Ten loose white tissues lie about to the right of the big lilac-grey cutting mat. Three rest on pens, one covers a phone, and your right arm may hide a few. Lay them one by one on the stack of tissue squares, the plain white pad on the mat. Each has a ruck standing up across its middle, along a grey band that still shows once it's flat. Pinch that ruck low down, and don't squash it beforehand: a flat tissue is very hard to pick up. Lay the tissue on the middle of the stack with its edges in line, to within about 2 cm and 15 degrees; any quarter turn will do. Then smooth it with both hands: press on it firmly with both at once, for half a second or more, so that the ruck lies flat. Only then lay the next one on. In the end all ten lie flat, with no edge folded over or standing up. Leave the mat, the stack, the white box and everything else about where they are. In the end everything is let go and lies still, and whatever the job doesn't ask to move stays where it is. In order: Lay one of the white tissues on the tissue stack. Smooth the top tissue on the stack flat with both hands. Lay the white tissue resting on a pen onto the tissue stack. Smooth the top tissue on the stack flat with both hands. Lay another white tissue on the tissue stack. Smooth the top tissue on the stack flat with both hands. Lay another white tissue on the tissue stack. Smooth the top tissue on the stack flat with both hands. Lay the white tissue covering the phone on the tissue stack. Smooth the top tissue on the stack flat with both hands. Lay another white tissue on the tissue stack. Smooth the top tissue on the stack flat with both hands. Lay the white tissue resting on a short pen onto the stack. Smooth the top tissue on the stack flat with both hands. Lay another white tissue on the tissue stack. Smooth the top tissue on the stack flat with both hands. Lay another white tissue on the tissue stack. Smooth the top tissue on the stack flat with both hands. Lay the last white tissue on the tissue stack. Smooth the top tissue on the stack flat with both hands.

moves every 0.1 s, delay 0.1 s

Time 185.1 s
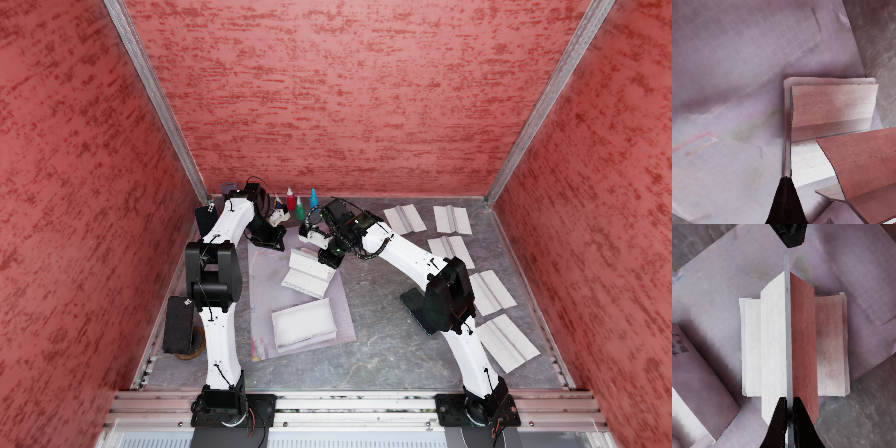C551 R494693371455588515538504592002 L464702387539592503586464464000

R500496504
R501499502
R502502501
R502502501
R502502501
R502501501
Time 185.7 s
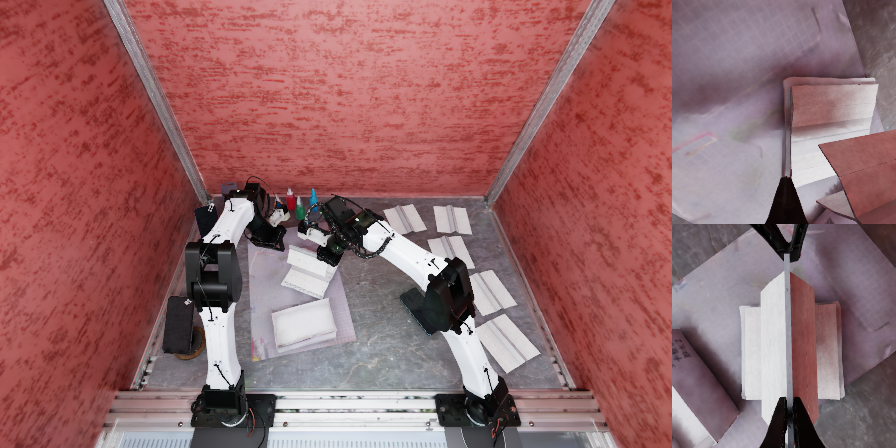C551 R494691372454587516538503593002 L464702387539592503586464464000

hold
hold
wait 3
R499513500
R499526500
R500526500
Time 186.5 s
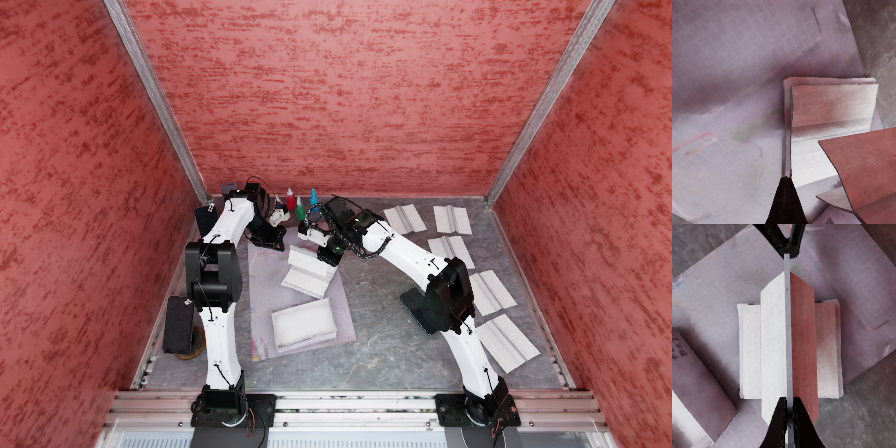C551 R494693372455588516538502593002 L464702387539592503586464464000

R500526501
R496520504502501503498
R496522504502500503498
R497516503502500502498
R496513503502500503498
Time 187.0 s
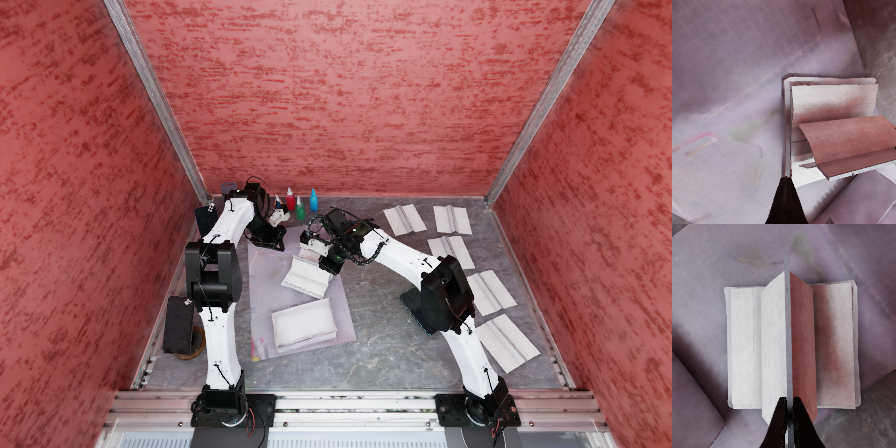C551 R495703371456589515538503592002 L464702387539592503586464464000

R497514502
R498516501
R498515501
R498513501
R499515500
